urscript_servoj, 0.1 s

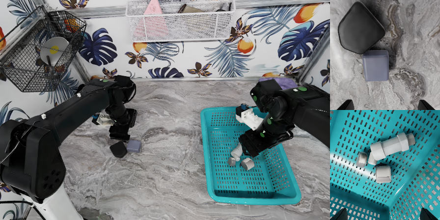R joints 16 91 77 -71 0 -14, 287 -224 145, 8 3 -100, 49 -87 1, 78. L joints -14 107 87 -67 0 -98, 350 217 108, 5 -1 -100, 99 -10 5, 68. Camera 0 -4 692, 61 12 -78, 8 -99 -9
servoj([0.2719, 1.5904, 1.3371, -1.2322, 0.0020, -0.2471]) # right
rq_move(42) # right
servoj([-0.2500, 1.8689, 1.5140, -1.1619, 0.0023, -1.7116]) # left
rq_move(69) # left

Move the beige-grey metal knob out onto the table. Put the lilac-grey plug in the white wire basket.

servoj([0.2662, 1.6359, 1.3381, -1.2768, 0.0038, -0.2517]) # right
rq_move(41) # right
servoj([-0.2595, 1.8915, 1.4988, -1.1858, 0.0125, -1.7233]) # left
rq_move(68) # left
